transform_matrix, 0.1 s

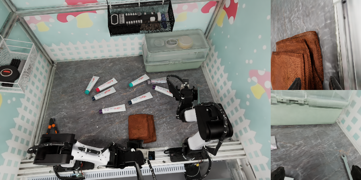R 371 -358 93, 88 -33 -34, -27 -94 21, 94. L 61 -56 44, 51 -56 -66, -77 4 -63, 34. Camera -132 -25 946, 52 -2 -86, -8 -100 -2
right matrix: 0.388 -0.271 0.881 0.371 0.091 -0.940 -0.329 -0.358 0.917 0.208 -0.340 0.093; gripper: 0.094
left matrix: -0.375 -0.773 0.511 0.061 -0.830 0.036 -0.556 -0.056 0.412 -0.633 -0.656 0.044; gripper: 0.034

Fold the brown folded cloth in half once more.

left matrix: -0.389 -0.729 0.564 0.069 -0.831 0.013 -0.556 -0.057 0.398 -0.684 -0.611 0.036
